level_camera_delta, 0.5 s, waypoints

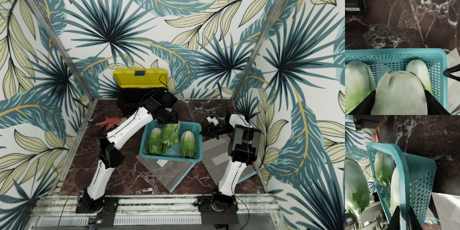R 187 772 466, -86 51 8, 51 86 -6, 13. L 4 683 494, 32 88 34, 95 -30 -12, 67. Camera 883, 1 79 62, 100 -1 0

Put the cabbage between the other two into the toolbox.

R500501500500499500493 L500465501506501494494
